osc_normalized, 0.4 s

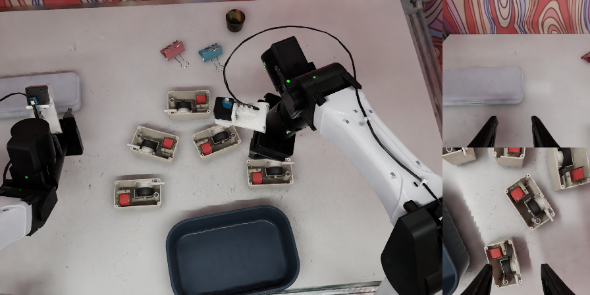R 330 -99 129, 6 33 -94, 98 -18 0, 52. L 390 289 97, 88 10 -46, 10 -99 -2, 36. Camera 10 -15 878, 38 -2 -93, 1 -100 2

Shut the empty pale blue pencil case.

[0.000, 0.000, 0.000, 0.000, 0.000, 0.000, -0.14, -0.005, 0.001, 0.002, 0.004, 0.010, 0.008, 0.22]
